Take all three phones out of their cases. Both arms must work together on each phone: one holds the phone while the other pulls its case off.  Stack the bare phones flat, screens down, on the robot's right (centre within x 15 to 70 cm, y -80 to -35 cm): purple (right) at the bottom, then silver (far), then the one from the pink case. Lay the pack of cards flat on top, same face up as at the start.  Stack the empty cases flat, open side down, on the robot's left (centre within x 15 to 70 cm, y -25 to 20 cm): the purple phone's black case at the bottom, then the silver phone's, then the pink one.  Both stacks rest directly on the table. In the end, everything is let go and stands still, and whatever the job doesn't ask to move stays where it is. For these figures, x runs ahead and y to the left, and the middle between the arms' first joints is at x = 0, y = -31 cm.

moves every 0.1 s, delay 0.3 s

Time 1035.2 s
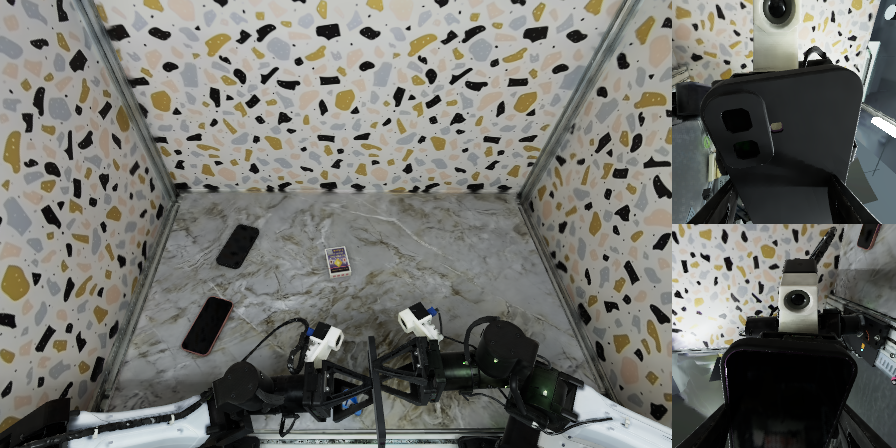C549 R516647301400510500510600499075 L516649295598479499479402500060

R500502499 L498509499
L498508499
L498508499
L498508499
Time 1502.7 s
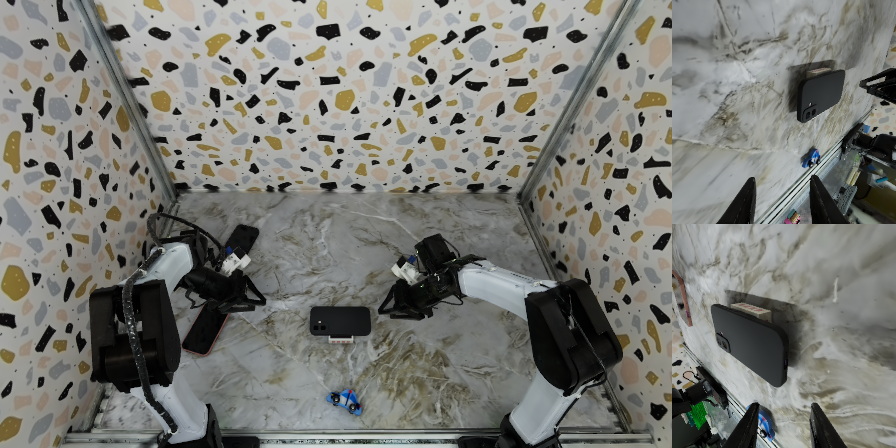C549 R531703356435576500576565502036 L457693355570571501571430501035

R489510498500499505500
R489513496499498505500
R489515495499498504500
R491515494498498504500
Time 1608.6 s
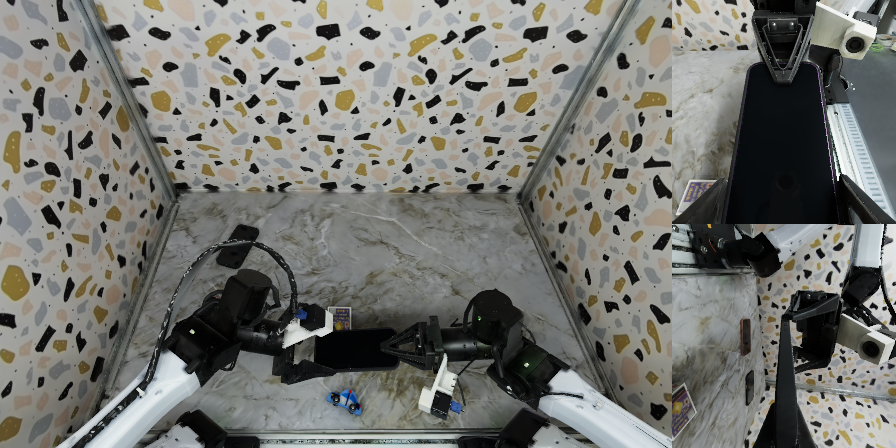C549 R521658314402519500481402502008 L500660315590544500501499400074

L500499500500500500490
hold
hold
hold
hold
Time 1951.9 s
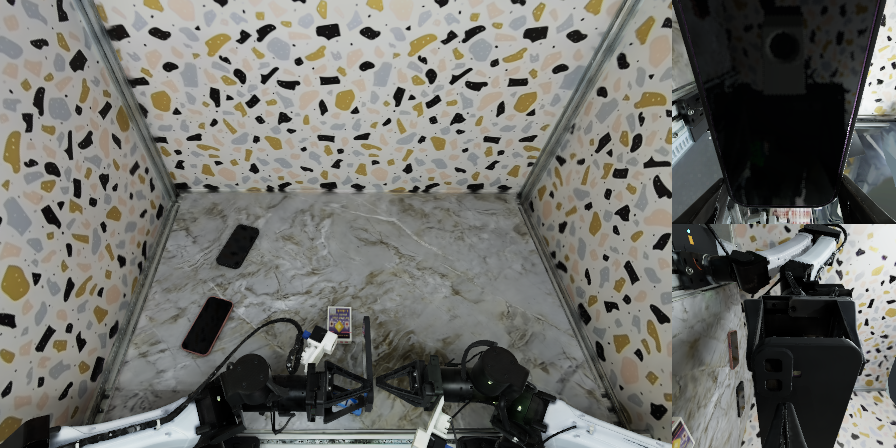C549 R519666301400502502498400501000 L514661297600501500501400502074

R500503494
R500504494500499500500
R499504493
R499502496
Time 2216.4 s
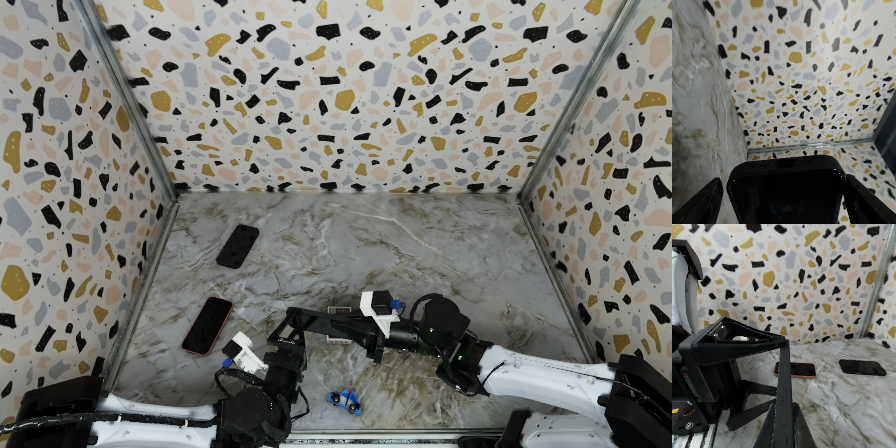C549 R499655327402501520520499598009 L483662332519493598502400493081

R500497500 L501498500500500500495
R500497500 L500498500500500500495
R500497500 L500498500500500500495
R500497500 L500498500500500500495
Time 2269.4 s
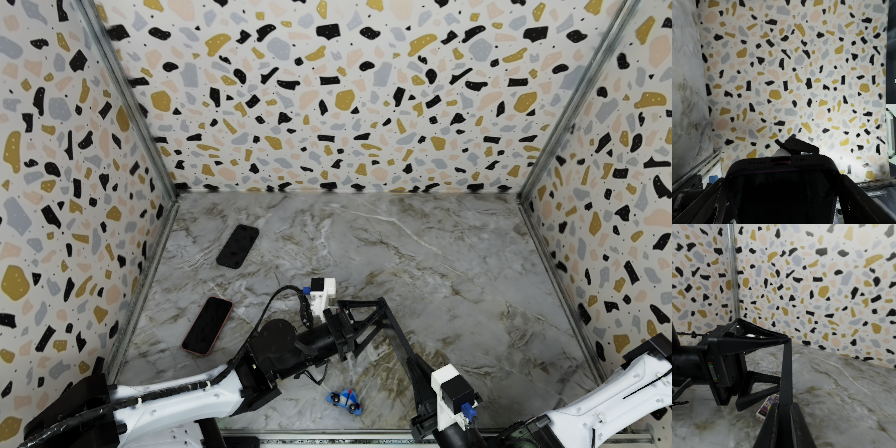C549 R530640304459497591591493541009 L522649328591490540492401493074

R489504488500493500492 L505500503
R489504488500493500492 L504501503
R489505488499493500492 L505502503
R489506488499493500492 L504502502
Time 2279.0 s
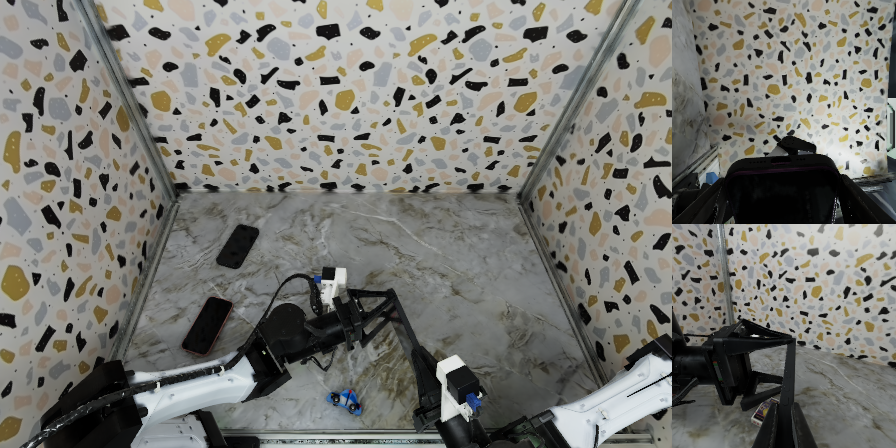C549 R532638306462497593592495538010 L526647331593490535492401494074

R482509479501490497492 L509498504
R482509480501490497492 L509498503
R482509480501490497492 L509498504
R482509479501490497491 L509499504
R482509480501490497491 L509499504
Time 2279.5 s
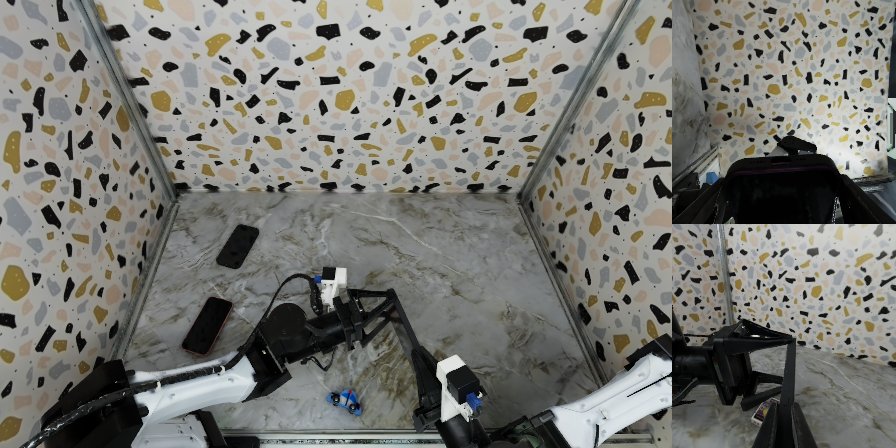C549 R532638306462497593592495538010 L526647331593490535492401494074

R482510480501490497491 L508499503
R482510479501490497491 L508499503
R482510479501490497491 L509500504
R482511480501490497491 L511501505500500503490
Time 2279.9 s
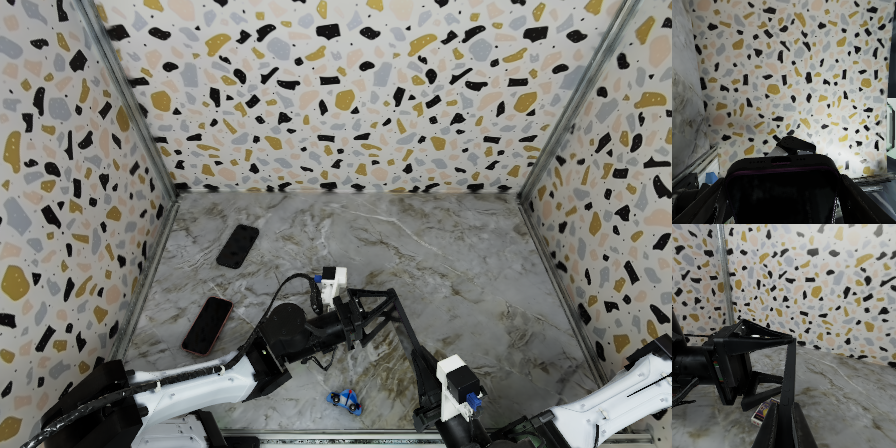C549 R532638306462497593592495538010 L526647331593490535492401494074

R482511480501490498491 L511501505500500503490
R482511480501490497491 L512499505
R482511479501490497491 L512498505
R482512479501489497491 L512499505
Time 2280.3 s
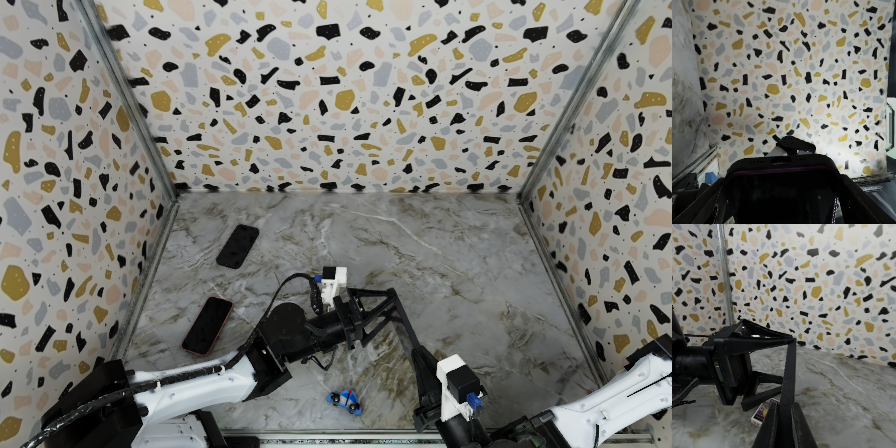C549 R532638306462497593593495538010 L526647331593490535492401494074

R482513479501489497491 L512499505
R482513479501489497491 L511500504
R481514479501489497491 L510500504500500503490
R481514479501489497491 L510500504500499503490
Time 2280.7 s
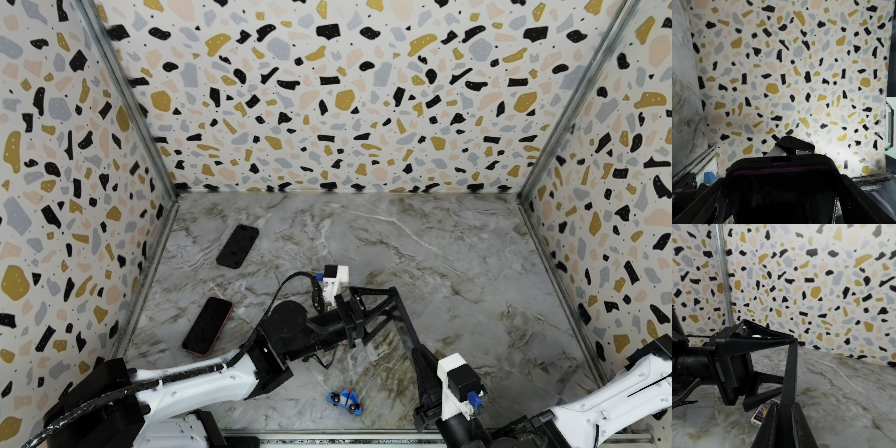C549 R532637307463497593593495537010 L527646331594490534491401494074

R481514479501489497491 L510500504500499503490
R481514478501489497491 L510502504500499503490
R481514478501489497491 L510502504500499503490
R481514478501489497491 L510502504500499503490
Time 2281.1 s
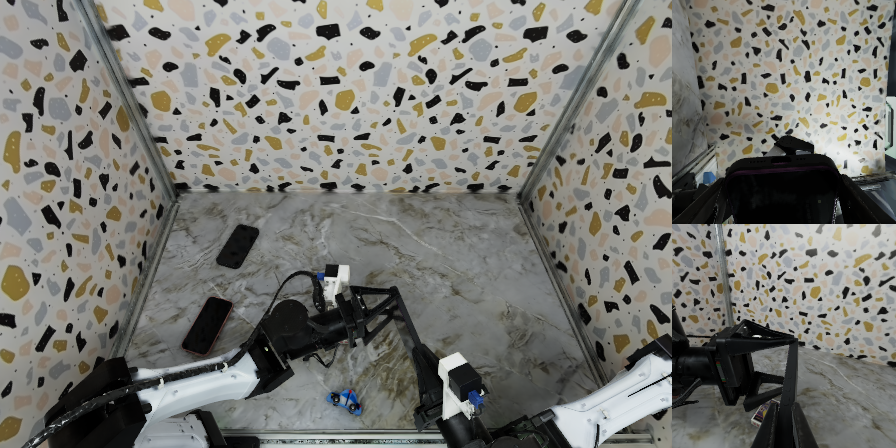C549 R532637307463497593593496537010 L527646332594490534491401494074

R481514478501489497491 L509502504500499503490
R481514478501489497491 L509502504500499503490
R481514478501489496491 L509502504500499503490
R481514478501489496491 L509502504500499503490
R481514478501489496491 L509502504500499503490
R481514478501489496491 L510502504500499504490
R481513478501489496491 L512502505500500504490
R481513478501489496491 L513503506500500504490
R481512478501489496491 L513502506500500504490
R480512478502489495490 L513499505500500503490
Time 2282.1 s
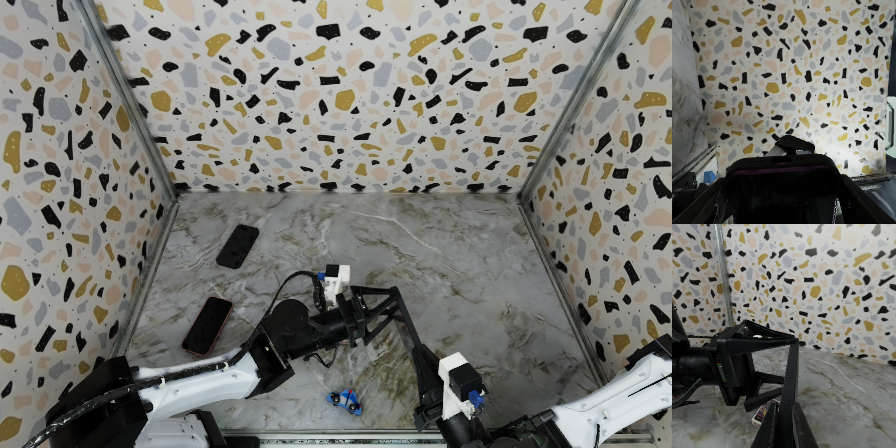C549 R532638307463497593593497537011 L528647332594490533492401494074

R480512478502489495490 L513499505
R480512477502489495490 L513500505500499503490
R480512477502489495490 L512500505500499503490
R480512477502489495490 L511499504500499503490
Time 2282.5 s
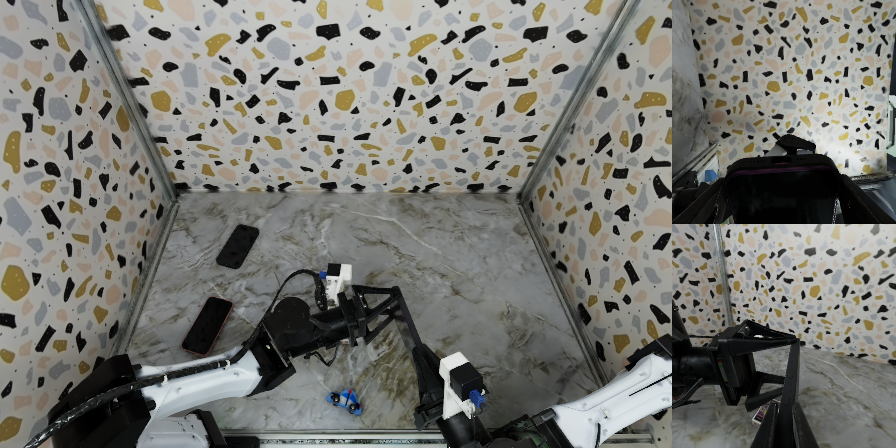C549 R532638307463497593593497537011 L528647332594491532492400494074

R479512477502489495490 L511500504500499503490
R480513477502489495490 L511500504500499503490
R480513477502489495490 L512502505500499503490
R480514477502489495490 L511502504500499503490
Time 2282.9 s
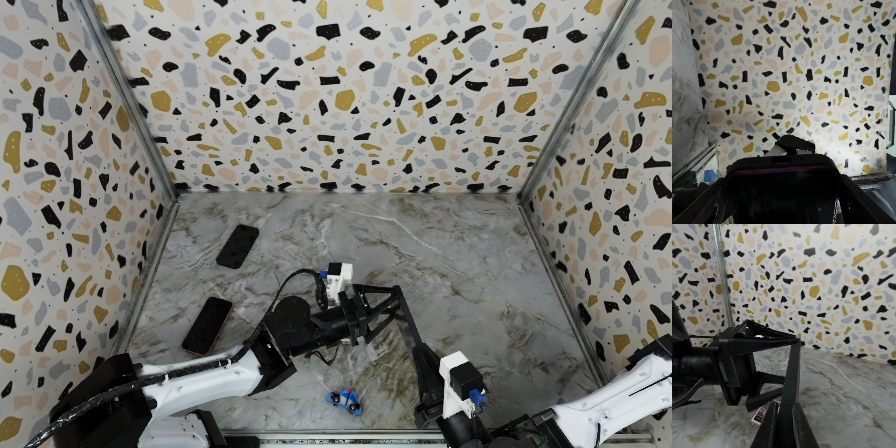C549 R532637307463497593593497537011 L529646332594491532492400495074

R480514477502489495490 L511501504500499503490
R480514477502489495490 L510500504501499503490
R480515477502489495490 L511501504500499503490
R480515477501489496490 L511502504500499503490
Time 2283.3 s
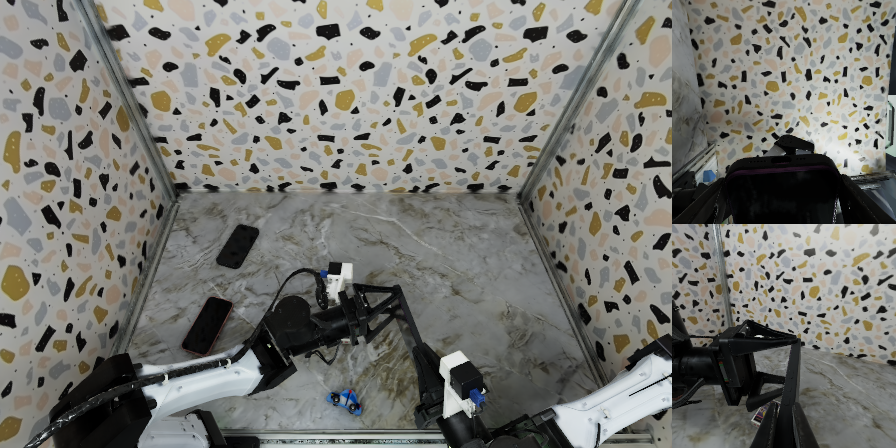C549 R532637307463497593593497537011 L529646332594490532492400495074

R480515477501489496490 L511502504500499504490
R480515477502489495490 L510502504500499503490
R480515477502489495490 L511502504500499504490
R480515477502489495490 L513503505500499504490
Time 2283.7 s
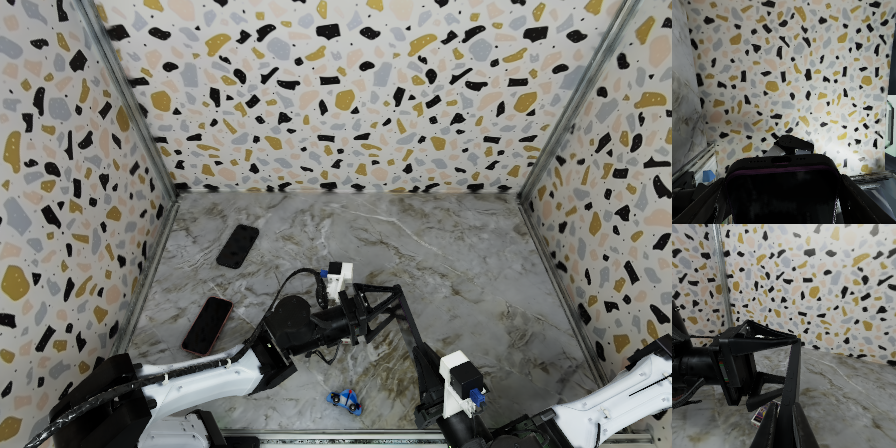C549 R532637307463497593593497537011 L529646332594490532492400495074

R480515477502489495490 L514502505500500504490
R480515477502489495490 L514502506500500504490
R480515477502488495490 L515501505500500504490
R479515476502488495490 L515501505500500504490
R479516476502488495490 L514501505500499504490
R478516476502488495490 L513502504501499503490
R478517476502488495490 L512502504501499503490
R478517475502488495490 L512503504501499503490
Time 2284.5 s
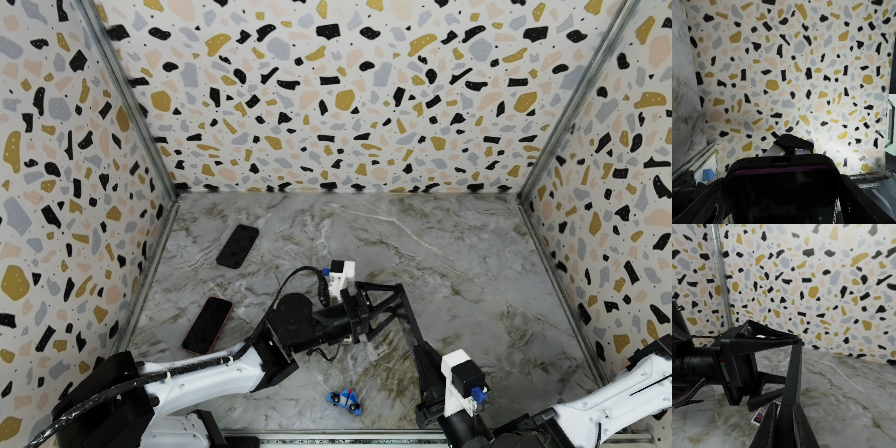C549 R533637307464497593593498536012 L530646333595491531492400495074

R478517475502488495490 L512503504501499504490
R478517476502488495490 L512503504501499504490
R478518475502488495490 L512503504501499504490
R478518475502488495490 L512503504501499504490
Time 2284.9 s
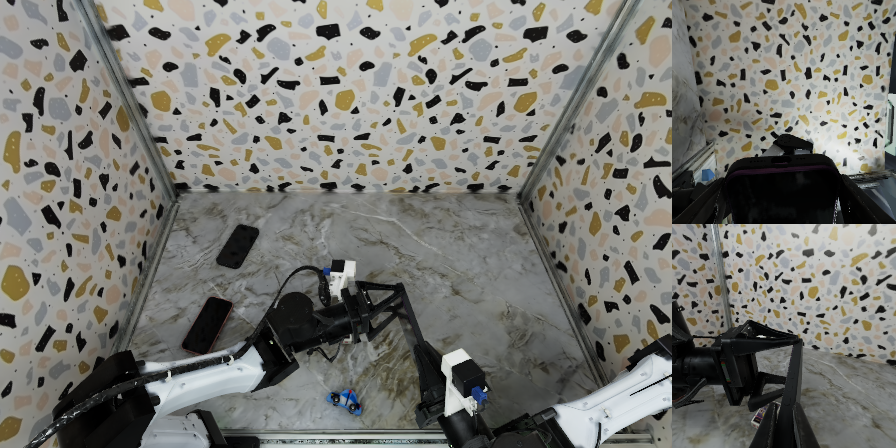C549 R533636307464497593593498536012 L530645333595490530492400495074

R478518476502488495490 L512503504501499504490
R478518476502488495490 L512503504501499504490
R478518475502488495490 L511503504501499504490
R478518475502488495490 L511503504501499504490
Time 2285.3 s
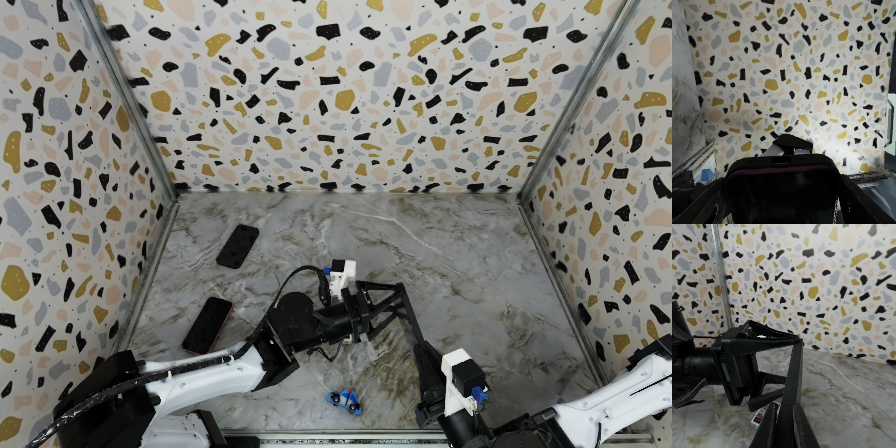C549 R533636307464497593593498536012 L530645333595490530492400495074

R478518476502488495490 L511504504501499504490
R478518476502488495490 L513504504500499504490
R478518475502488495490 L514504505500499504490
R478518475502488495490 L514503505501499504490
R478519475502488495490 L515503505500500504490
R478519475502488494490 L516503505501500505490
R478519475502488494490 L516504505501500505490
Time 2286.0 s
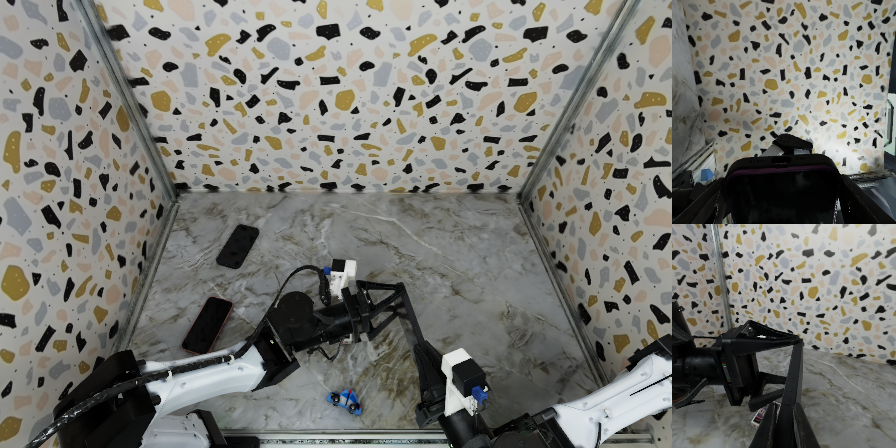C549 R533636308464497593593498536012 L530645333595490530491400495074

R478519475502488494490 L516504505501499505490
R478519474502487494490 L515504504501499504490
R477518474502487494490 L514503504501499504490
R477518474502487494490 L514503504501499504490
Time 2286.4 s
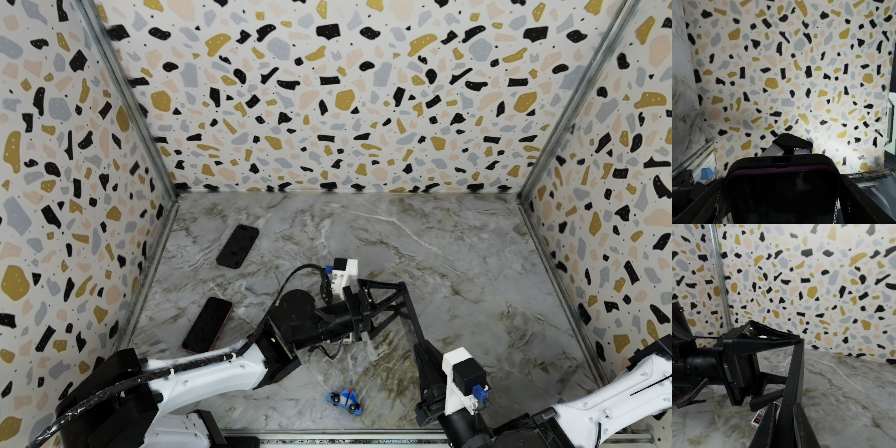C549 R533636308464497593593499536012 L531645333595491529492400496074

R477517474502487493490 L513502504501499504490
R477517474503487493490 L513501504501498504490
R477516474503487493490 L513502504501498504490
R477515474503487493490 L512504504501498504490
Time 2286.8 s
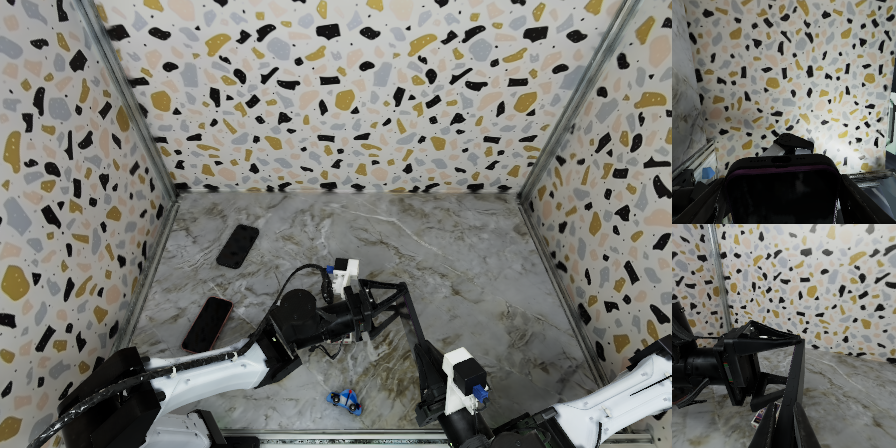C549 R533637308464497593593499536013 L531646333595491529492400496074

R477515474503487493490 L512505504501498504490
R477515474503487493490 L512505504501498504490
R477516474503487493490 L512505504500498504490
R477517474503487493490 L512506504500498505490
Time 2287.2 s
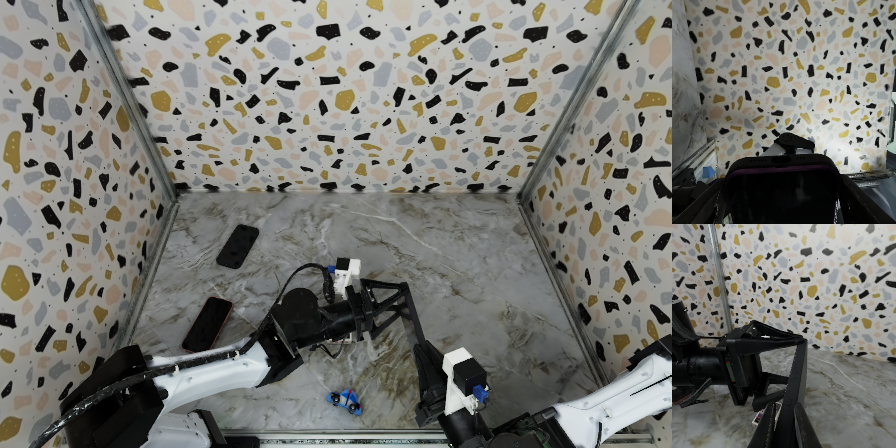C549 R533637308464497593593500536013 L532646333596492528492400496074

R477518474503487493490 L512507504500498505490
R477518474503487493490 L512508504500497505490
R477519474503488493490 L512508504500497505490
R477519474503487493490 L511508504500497505490
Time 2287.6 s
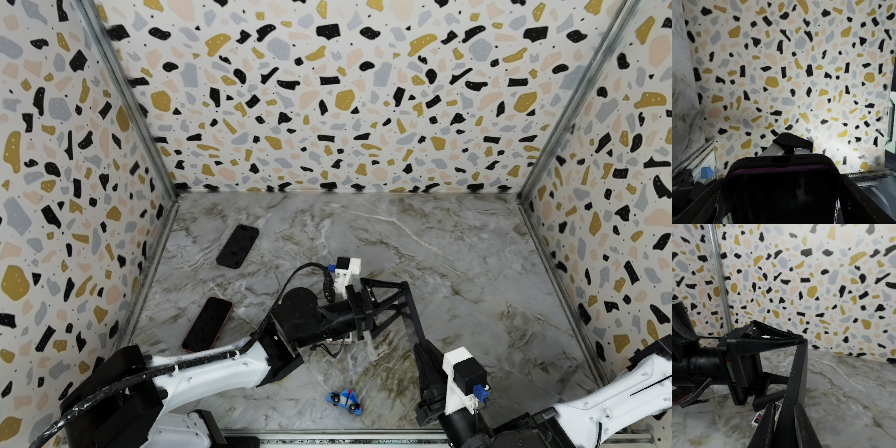C549 R533636308464497593593499536014 L532645333596491528492400496074

R477519474503487493490 L511509504500497505490
R477519474503488493490 L510509504500497505490
R477519474503488493490 L508509503500497505490
R477519474503488493490 L507509503501496505490
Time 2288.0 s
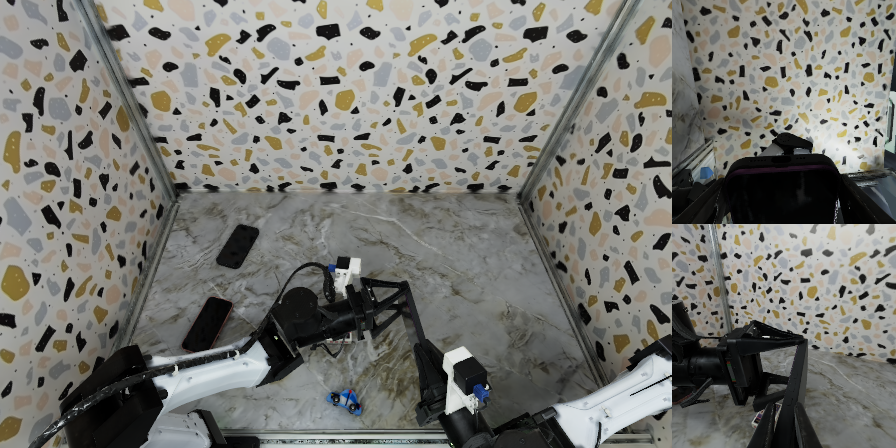C549 R533636308464497593593499536014 L532645333596491528492400496074

R477519474503488493490 L505509502501496504490
R477520474503488493490 L504509502501495504490
R477520474503488493490 L502510501501495504490
R478520474503488493490 L501510501501494504490
